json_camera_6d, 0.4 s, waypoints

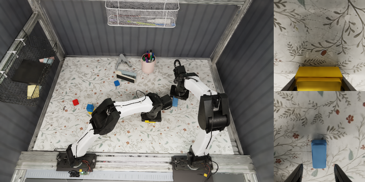R 247 37 1017, 3 40 92, 97 21 -13, 53. L 81 169 984, -1 46 89, 100 2 0, 63. Camera 940, 1 -54 -84
{"right": {"position": [0.247, 0.037, 1.017], "rotation": [0.246, -0.893, 0.376, 0.969, 0.214, -0.125], "gripper": 0.053}, "left": {"position": [0.081, 0.169, 0.984], "rotation": [0.017, -0.885, 0.465, 1.000, 0.019, -0.001], "gripper": 0.063}}

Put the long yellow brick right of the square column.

{"right": {"position": [0.247, 0.037, 1.017], "rotation": [0.246, -0.893, 0.376, 0.969, 0.214, -0.127], "gripper": 0.053}, "left": {"position": [0.082, 0.170, 0.984], "rotation": [0.024, -0.885, 0.464, 1.000, 0.024, -0.006], "gripper": 0.029}}
